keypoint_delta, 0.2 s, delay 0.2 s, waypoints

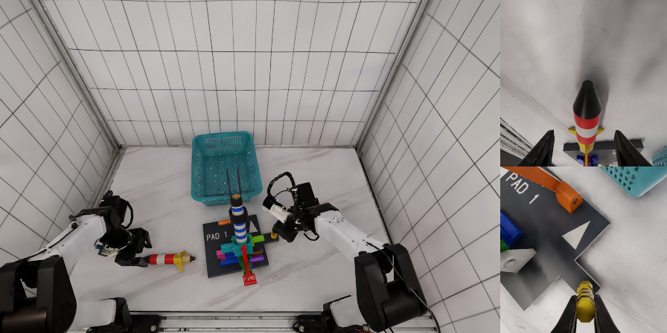R 93 800 407, -47 84 26, 56 6 83, 15. L -335 823 321, 31 95 0, 0 1 100, 55. Camera 886, 0 76 65, 100 0 0

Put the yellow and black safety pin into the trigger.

R500470501509501511491499485 L500500500500501505500501496
